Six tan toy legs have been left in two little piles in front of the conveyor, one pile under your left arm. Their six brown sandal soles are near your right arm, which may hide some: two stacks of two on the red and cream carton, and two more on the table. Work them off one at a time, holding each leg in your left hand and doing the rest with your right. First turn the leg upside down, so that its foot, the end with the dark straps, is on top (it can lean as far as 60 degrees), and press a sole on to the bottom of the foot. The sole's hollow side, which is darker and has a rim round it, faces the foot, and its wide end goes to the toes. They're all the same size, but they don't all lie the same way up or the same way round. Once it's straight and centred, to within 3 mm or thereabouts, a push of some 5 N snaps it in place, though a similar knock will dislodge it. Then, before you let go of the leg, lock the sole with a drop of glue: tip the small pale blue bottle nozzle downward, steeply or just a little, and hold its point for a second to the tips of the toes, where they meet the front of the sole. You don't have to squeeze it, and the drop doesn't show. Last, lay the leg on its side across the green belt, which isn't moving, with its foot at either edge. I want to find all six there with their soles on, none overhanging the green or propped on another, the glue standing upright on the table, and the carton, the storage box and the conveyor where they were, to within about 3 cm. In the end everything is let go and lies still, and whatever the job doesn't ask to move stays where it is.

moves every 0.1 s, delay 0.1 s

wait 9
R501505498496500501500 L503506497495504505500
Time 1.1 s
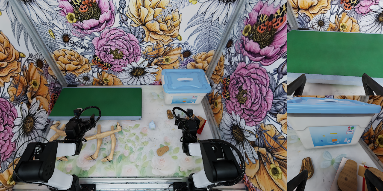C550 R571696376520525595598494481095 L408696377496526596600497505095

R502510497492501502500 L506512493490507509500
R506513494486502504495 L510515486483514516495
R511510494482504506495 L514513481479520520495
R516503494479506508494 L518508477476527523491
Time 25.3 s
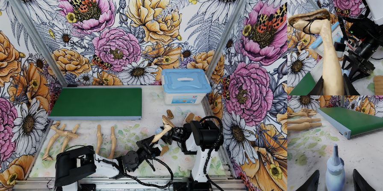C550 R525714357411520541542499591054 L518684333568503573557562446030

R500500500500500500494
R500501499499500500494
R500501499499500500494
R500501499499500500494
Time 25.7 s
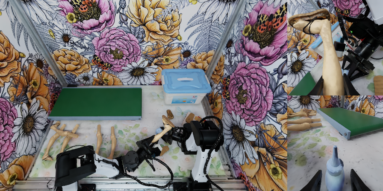C550 R525714357411520541542499591046 L518684333568503573557562446030

R500501499499500500494
R500501499499500500494
R500501499499500500494
R500501500500500500494
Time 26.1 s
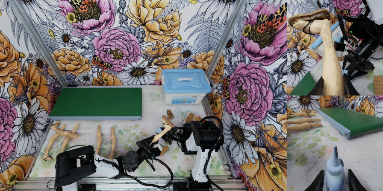C550 R525714357411520541542499591037 L518684333568503573557562446030

R500500500500500500494
R500500500500500500494
R500500500500500500494
R500500500500500500494
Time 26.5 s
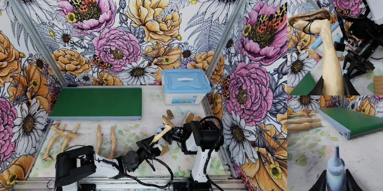C550 R525714357411521541542499591030 L518684333568503573557562446030

R500500500500500500495
R500500500500500500495
R502498496499498500507
R503496493498497499500
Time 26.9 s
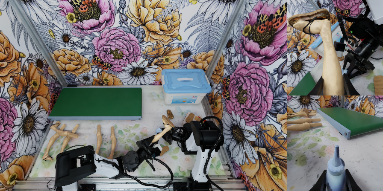C550 R525714357411521541542500591029 L518684333568503573557562446030

R508487492493498502500
R512480492488499504500
R513476502476502508500
R509475511466504512500
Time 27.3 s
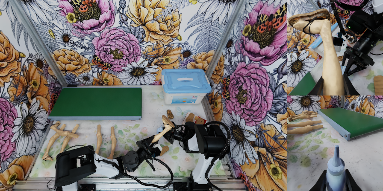C550 R528707357411522541543506590029 L518684333568503573557562446030

R500478522454505515500
R494482527445506517500
R488481527440508517500
R483479525437510515500
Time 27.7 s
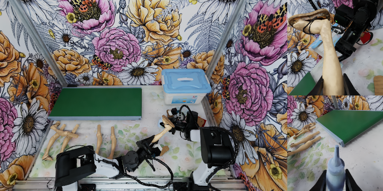C550 R528696369411525537545545577029 L518684333568503573557562446030

R479477519435513512500
R480474517434517509500
R479467512435521506500
R480460508436524503500
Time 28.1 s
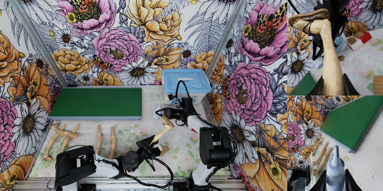C550 R520685376411533531544579543029 L518684333568503573557562446030

R479451500439527501500
R480445494441530499500
R482448481443531498500
R485453471444533498500
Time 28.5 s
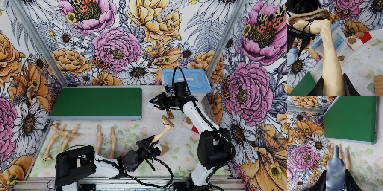C550 R511664379417547529546588488029 L518684333568503573557562446030

R489468458444533497500
R492478449444534495500
R497486440447532494500
R500488436452530493500
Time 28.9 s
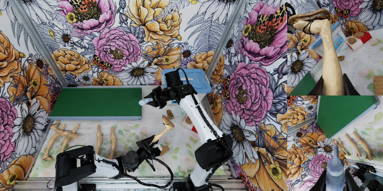C550 R503648365426564523535564432029 L518684333568503573557562446030

R506495442463524493500
R509498450473518494500
R513506464483512495500
R514514475490508496500
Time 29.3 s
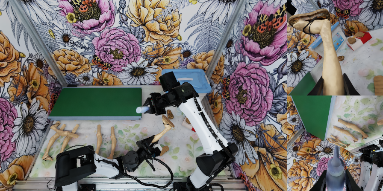C550 R503645348433572515523539411029 L518684333568503573557562446030

R513520485493505496500
R510520491495503496500
R506512498498502498500
R504506501
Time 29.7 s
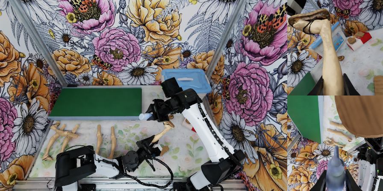C550 R506650343435575511521532408029 L518684333568503573557562446030

R502502503
R502500504
R502501504
R502501504
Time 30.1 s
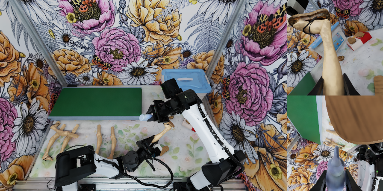C550 R506651343436576511521532407029 L518684333568503573557562446030

R501501502
R501501502
hold
hold
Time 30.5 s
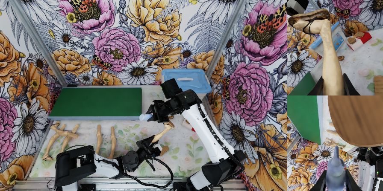C550 R506651343436576512521532408029 L518684333568503573557562446030

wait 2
R502501500
R503502500500499500500
R506503500
R509504500
R511504499
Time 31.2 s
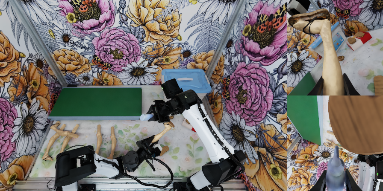C550 R508652344437576513520532407029 L518684333568503573557562446030

R512504497
R509502496
R507501494
R503499494499498502500
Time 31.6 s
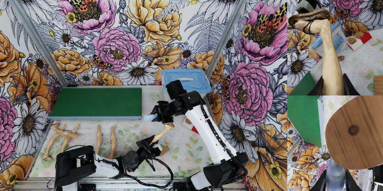C550 R512654344437577514520533408029 L518684333568503573556562445030

R502499494
R501499495
R501499496
R501499496
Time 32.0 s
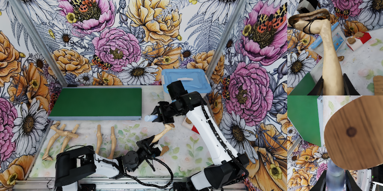C550 R512654344437576514520533408029 L519684332568503573556562445030

R500499496
R500499496
R500500497
R500499497
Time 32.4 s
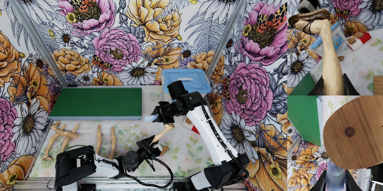C550 R513654343436576513520533408029 L519684332568503573556562445030

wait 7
R497499501
R495499501499501500500
R489494502
R484489504498501499500
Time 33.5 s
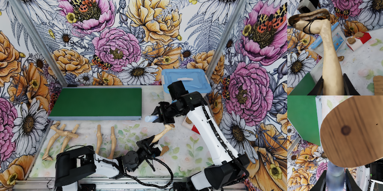C550 R512653343436576512520532407029 L519684333568503573556562445030

R478478512504496501500
R476472522510492503500
R487474533525488504500 L499505506497500501490
R495476539537483505500 L497509511493500501490
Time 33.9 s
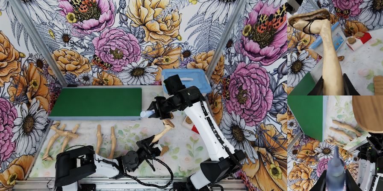C550 R507645346433573514523539411029 L518684333568503573557562445030

R507489539546482499500 L490515529487497503490
R517497540552483494500 L485519544482494504490
R517497538557484488500 L479519559478490504490
R514491541562485484500 L476521565476488504490
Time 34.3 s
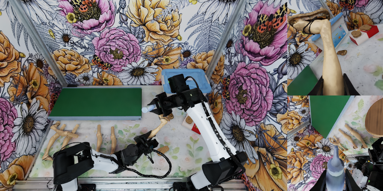C550 R509645354430566527537566435029 L514687343562512578561556443030

R512485547568485483500 L473525566473487504490
R514483552570486484500 L472528565472486503490
R523490557570488485500 L472531563470484502490
R530494559569489486500 L472537562469483502490
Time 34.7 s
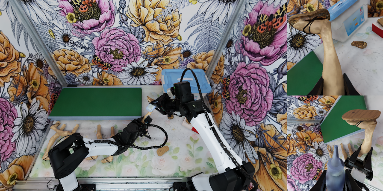C550 R514648362431554548554583484029 L504687368547527584573542446030

R536509560565492484500 L471546562466482503490
R537517559561494482500 L468553560464481503490
R530526558557498477500 L467552558465479502490
R524533559553503474500 L466549555466478501490
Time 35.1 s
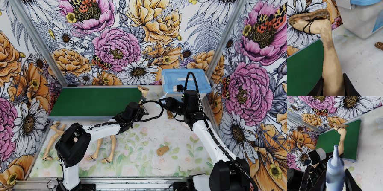C550 R529664380435535568568567530029 L494690396528548583587524457030

R513537556550509471500 L470545549469480500490
R509537554548515469500 L472542544472482500490
R501538544544520469500 L478541531478487500490
R491539533540521469500 L484541522483491501490
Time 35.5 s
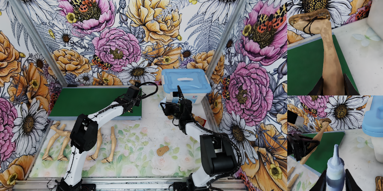C550 R530688393448528581584533543029 L486693417514561578596511473030

R488539517531518475500 L490545508486496502490
R490537507524516480500 L496545503489498503490
R498523505518513488500 L497545498491500503490
R501512506514510494500 L498542498492500503490
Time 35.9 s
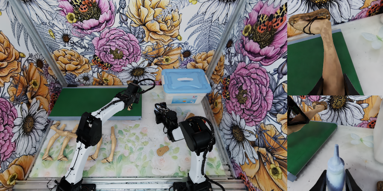C550 R523710393461527588592504540029 L484700419511567573597510477030

R505504507511507498500 L498536497494501503490
R505503507509506500500 L497534497494501503490
R504503506507505501500 L497531497494501503490
R503502505506504501500 L497530498495501503490
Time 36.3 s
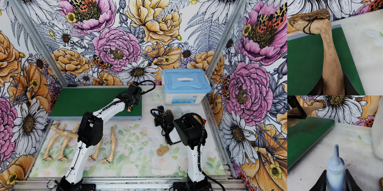C550 R523713394464524590593500537029 L484702419510568573597510477030

R503500505505504501500 L497530498495501503490
R502499504504504500500 L497529498495501503490
R502499504503504500500 L497530497494501503490
R502499504503504500500 L497530497494501503490
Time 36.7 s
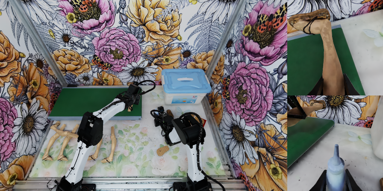C550 R523714394465523591593499537029 L484702419511568573597509477030

R502499504503503501500 L497527497495501503490
R501499504503503501500 L497518497496501502490
R501499503503503501500 L498506499
R501499502
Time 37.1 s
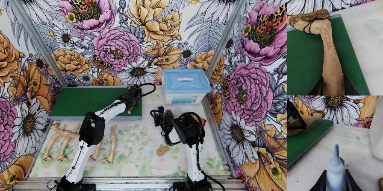C550 R524714395466521592594499535029 L484709418510571570597510476030

hold
hold
hold
hold
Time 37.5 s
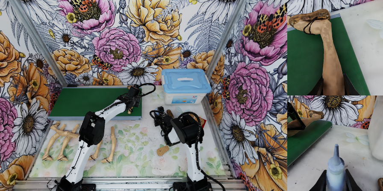C550 R524714395468520592594498533029 L484709418510571569596510476030

hold
L498500500
L498500500
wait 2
R500499500500499500526 L498500500500499501529
R500499500500499500526 L499500500500499501529
R500500500500499500515 L500500499500499501525
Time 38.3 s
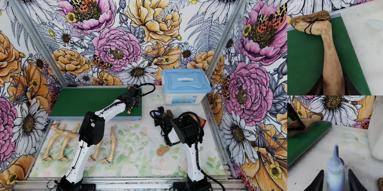C550 R524714395468520593594499533046 L483710419510572569597510476045

L502499499
L503499499
L503499499
R500497496501499500500 L502497496
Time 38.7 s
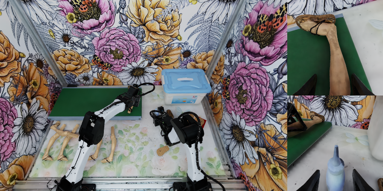C550 R524714395468520593594499533054 L482709419509571569597511477058

R501494492 L500494494
R506495480499500500500 L497482489499499500500
R512497469496500500500 L496469485499498499500
R518496465491503500500 L486459477499492497500
